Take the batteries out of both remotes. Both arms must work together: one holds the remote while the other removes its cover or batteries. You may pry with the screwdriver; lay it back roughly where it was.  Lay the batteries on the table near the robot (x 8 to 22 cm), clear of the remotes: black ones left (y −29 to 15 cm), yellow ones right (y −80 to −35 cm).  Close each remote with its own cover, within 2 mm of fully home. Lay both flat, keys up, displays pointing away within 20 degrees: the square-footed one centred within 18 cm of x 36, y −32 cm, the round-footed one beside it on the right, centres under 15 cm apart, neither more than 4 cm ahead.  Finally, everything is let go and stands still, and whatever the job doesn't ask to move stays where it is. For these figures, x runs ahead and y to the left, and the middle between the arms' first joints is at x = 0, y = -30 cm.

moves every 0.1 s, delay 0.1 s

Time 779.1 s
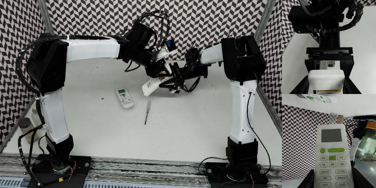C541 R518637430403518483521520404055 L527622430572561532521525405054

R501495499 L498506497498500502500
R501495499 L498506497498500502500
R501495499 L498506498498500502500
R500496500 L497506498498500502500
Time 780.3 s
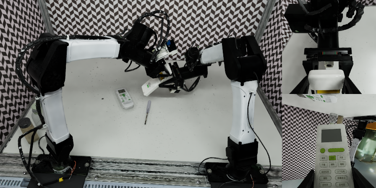C541 R518636430403519483521521405055 L527622429573561531520524405054

R501498500 L498505500
R501498501 L498505500
R501498501 L499505500
R501498501 L497504500
R501498501 L496503499
R501498501 L491498496
R501498501 L486494494
R501498501 L478496488498499505500
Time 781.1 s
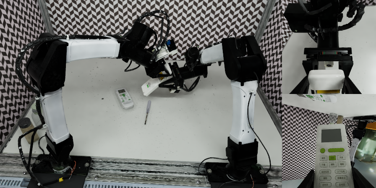C541 R518636430403519483521521405055 L527622429572562530520523405054

R501498501 L472499483497499508500
R501500502 L470511479495499511500
R498509502501500497490 L480504480498500507500
R497514501500500496490 L492493486502502501500
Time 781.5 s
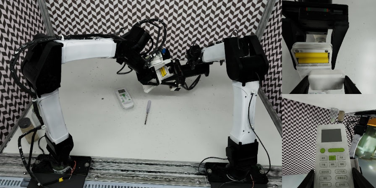C541 R519632430402514483520523405055 L515631423557578525520516403054

R497515501500500496490 L496492487502502500500
R498514501500500496490 L497494487502502500500
R499514501500500496490 L502492489503502498500
R499513501499500496490 L501496487502502499500
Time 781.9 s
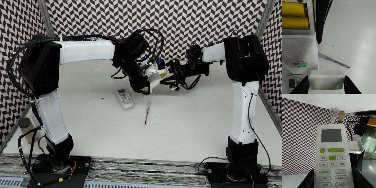C541 R519632430403515483520523405055 L506639417543588520520512403054

R499512501499500497490 L501499487501501500500
R499508500 L504496490502501498500
R499503499 L503499489501501499500
L502503488500500500500
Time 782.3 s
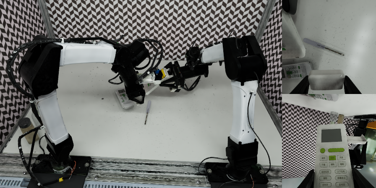C541 R519635430403517483520522405055 L500645411531594514519508402054

L505501490501500499500
L504506488500499500500
L503510488499499501500
L506509491499499499500
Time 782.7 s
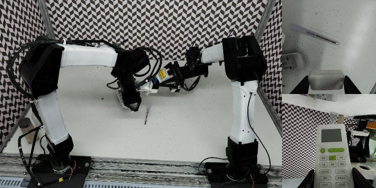C541 R518635430403518483521522405055 L494651405518598509518505402054

L504514490498499501500
L503519488497498503500
L505518490498498502500
L505521489497498502500
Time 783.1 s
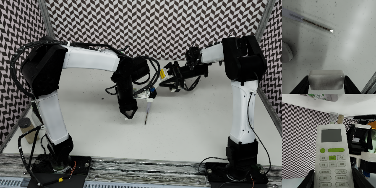C541 R518635430403518483521522405055 L488657400506600503519502402054

L507520492498498500500
L508520493499498499500
L512520496500498497500
L516518500501499494500
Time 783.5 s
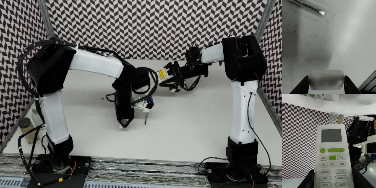C541 R518635430403518483521522405055 L483663395494600497521498402054

L520516503502499492500
L523514505503499491500
L525512507504499490500
L526511507504499489500
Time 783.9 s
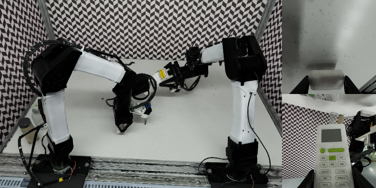C541 R518635430403518483521522405055 L481668393490599495521497402054

L525511507504500489500
L525511507504500489500
L525509507503500489500
L526508507503500488500
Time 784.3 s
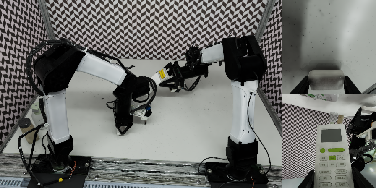C541 R519635430403518483521522405055 L481671393489599495521498402054

L526505507503500488500
L525504507503500489500
L525502506503500489500
L525502506503500489500
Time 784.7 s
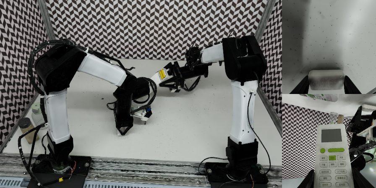C541 R519635430403518483521522405055 L481672393490599495521498402054

L525502506503500489500
L525502506503500489500
L523501506503500490500
L519501505502499491500
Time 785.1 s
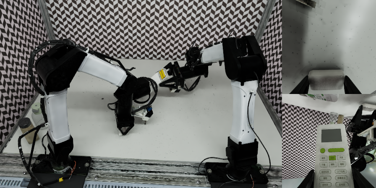C541 R519635430403518483521522405055 L483672394492600497521499402054

L514501504502499493500
L509501503501499495500
L505500502
L502499501
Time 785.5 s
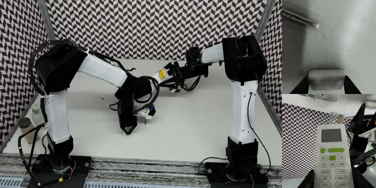C541 R519635430403518483521522405055 L487673395499600498522499402054

hold
hold
hold
hold
L499499500500500501514
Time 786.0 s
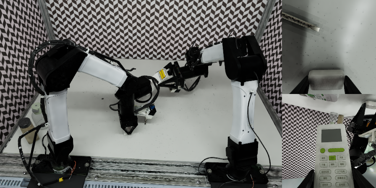C541 R519635430403518483521522405055 L487673395499600498522498402054

L499499501500500501514
L499499501500500501510
hold
hold
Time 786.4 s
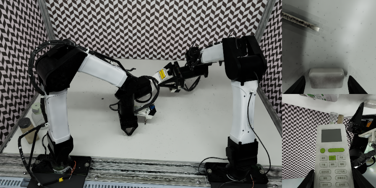C541 R519635430403518483521522405055 L487673395499600498522498402066

hold
L500495501
L501490502
L503478504502500498500
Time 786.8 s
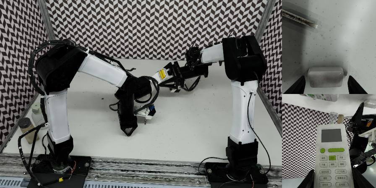C541 R518635430403517483521522405055 L486673394498600497522498402066

L506467506503501496500
L512459513505501491500
L517454518508502486500
L522454523510503482500
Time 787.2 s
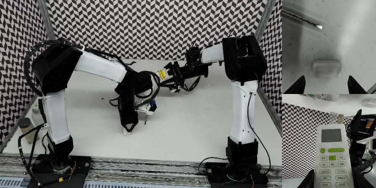C541 R518635430403517483521522405055 L488666396501600499522499402066

L524455527511503480500
L527456530511504478500
L532455532513504476500
L535452534514505474500
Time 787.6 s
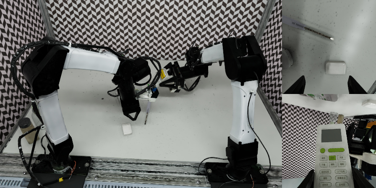C541 R518635430403517483521522405055 L493656402515599507521504402066

L537450534515505473500
L538447536516505472494
L538445537516505471494
L538442537517505471488
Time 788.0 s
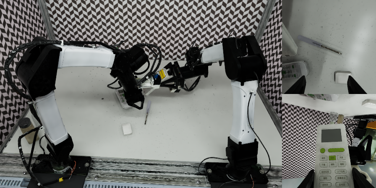C541 R518635430403517483521522405055 L500647410534593515520508402063

L539439538518505470488
L540437537519505470489
L540435537519505469495
L535442532517505474500
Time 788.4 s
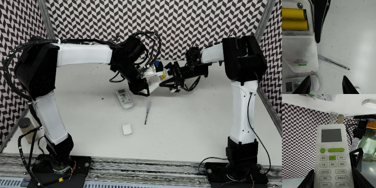C541 R518635430403517483521522405055 L508639418551583522520513403048

L530450527515504478500
L525459521513504483500
L522467518511503485500
L519471518510503487500
